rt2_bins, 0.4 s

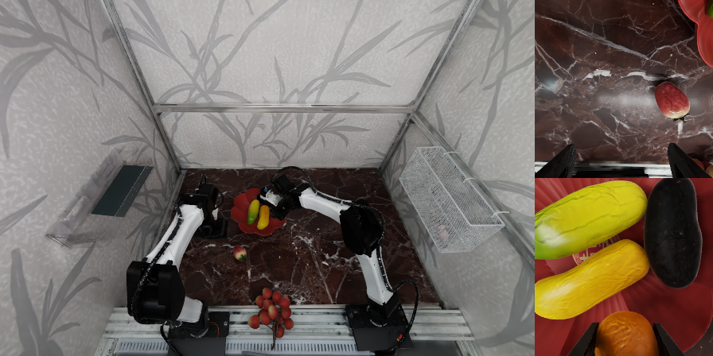R 410 17 66, 27 33 -90, 80 -59 2, 44. L 261 266 148, 8 0 -100, -1 -100 0, 80. Camera -136 78 907, 67 -3 -74, -5 -100 0

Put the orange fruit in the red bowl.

0 128 128 128 129 129 128 147 128 128 128 128 128 128 37
